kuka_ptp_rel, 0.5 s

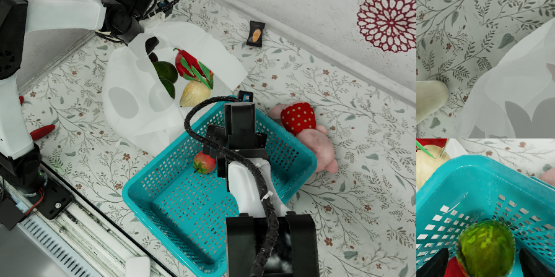R joints 40 107 63 -7 -1 13, 355 -2 62, 48 42 -77, 51 -85 -14, 83. L joints 3 109 72 -25 -10 15, 446 352 66, 46 19 -87, -12 -95 -27, 3. Camera 7 -204 795, 38 30 -88, 62 -79 0

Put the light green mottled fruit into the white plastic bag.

R: PTP_REL {A1 0.17, A2 0.63, A3 -0.29, A4 0.81, A5 0.10, A6 0.17}
R: GRIP(82.2)
L: GRIP(0.0)
